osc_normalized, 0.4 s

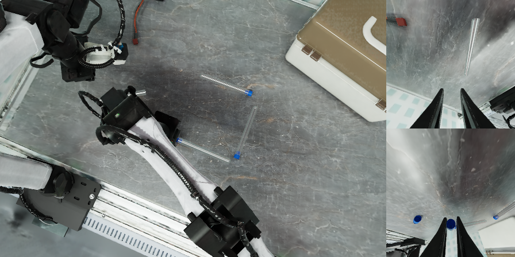R 221 77 44, 16 -31 -94, 99 0 17, 14. L 288 337 99, -1 1 -100, -83 -56 1, 33. Camera 155 -5 751, 15 7 -99, 39 -92 0

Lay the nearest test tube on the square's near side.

[-0.003, 0.000, -0.082, 0.000, 0.000, 0.000, 1.00, 0.000, 0.000, 0.000, 0.000, 0.000, 0.000, 0.26]
